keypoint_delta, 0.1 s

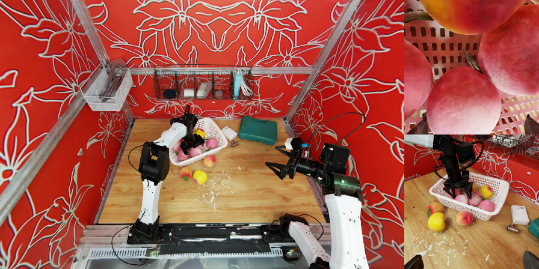R 281 542 348, -74 31 59, 62 0 78, 88. L -38 784 549, 26 96 8, 84 -26 48, 84. Camera 869, 0 76 65, 100 0 0

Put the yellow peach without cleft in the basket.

R500500500503500503497500496 L500461482501510452474498520
